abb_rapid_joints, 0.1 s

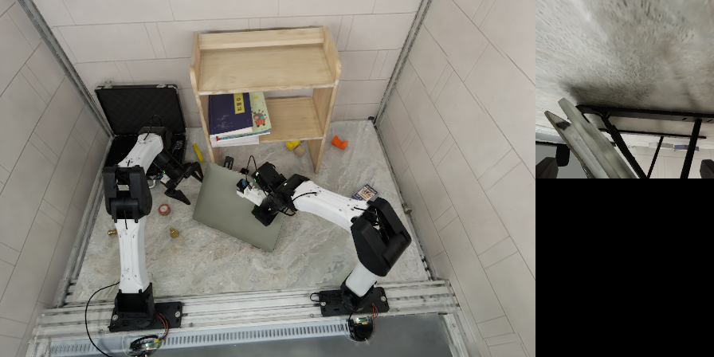R joints 41 91 65 -39 -10 -10, 262 -38 108, 19 39 -90, -81 58 8, 0. L joints -4 138 119 -90 34 -62, 386 180 72, -33 -53 -78, 88 -47 -6, 93. Camera -182 -38 956, 56 -4 -83, -7 -100 0
T_ROB_R: MoveAbsJ [41.1,91.5,64.6,-38.8,-10.0,-10.2], vmax, fine, tool0;
T_ROB_R: g_MoveTo 0.0;
T_ROB_L: MoveAbsJ [-4.2,138.0,118.8,-90.2,33.8,-62.1], vmax, fine, tool0;
T_ROB_L: g_MoveTo 93.4;

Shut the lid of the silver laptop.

T_ROB_R: MoveAbsJ [42.5,90.6,69.9,-45.3,-8.7,-9.1], vmax, fine, tool0;
T_ROB_R: g_MoveTo 41.5;
T_ROB_L: MoveAbsJ [-4.2,138.0,118.8,-90.1,33.8,-62.1], vmax, fine, tool0;
